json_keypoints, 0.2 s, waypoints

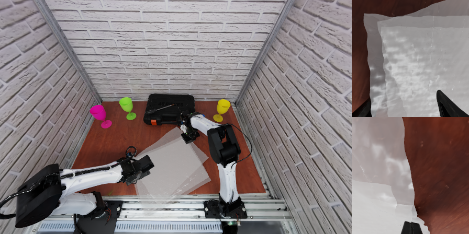R 370 -154 16, -3 -1 -100, 47 -88 -1, 0. L 166 147 20, 28 7 -96, 46 -88 7, 80. Camera -52 -54 805, 63 -1 -78, 0 -100 1
{"right": {"points": [373.8, -153.3, 136.0, 365.5, -145.5, 16.2, 375.0, -163.1, 16.0]}, "left": {"points": [132.9, 137.9, 134.8, 189.4, 102.3, 23.2, 142.8, 190.8, 16.5]}}

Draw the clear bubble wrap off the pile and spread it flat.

{"right": {"points": [374.4, -153.0, 128.2, 365.5, -145.4, 8.4, 375.0, -163.0, 8.2]}, "left": {"points": [133.6, 135.2, 126.4, 184.4, 108.4, 13.7, 146.9, 178.5, 8.3]}}
